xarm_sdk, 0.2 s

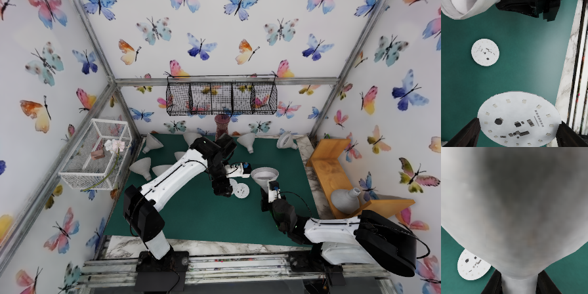R 268 -131 125, 94 17 -28, 19 -98 5, 33. L 225 51 231, -1 -34 -94, -100 -9 4, 78. Camera -149 81 885, 66 0 -75, 0 -100 1
right.set_servo_cartesian([267.6, -131.2, 125.0, 169.9, -73.3, 20.9])
right.set_gripper_position(308)
left.set_servo_cartesian([225.2, 50.8, 231.4, 177.7, -19.7, -84.3])
left.set_gripper_position(719)

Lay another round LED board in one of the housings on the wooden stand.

right.set_servo_cartesian([247.2, -97.8, 136.4, 161.3, -78.6, 37.4])
right.set_gripper_position(0)
left.set_servo_cartesian([211.1, 58.5, 259.3, 178.7, -22.3, -89.8])
left.set_gripper_position(653)
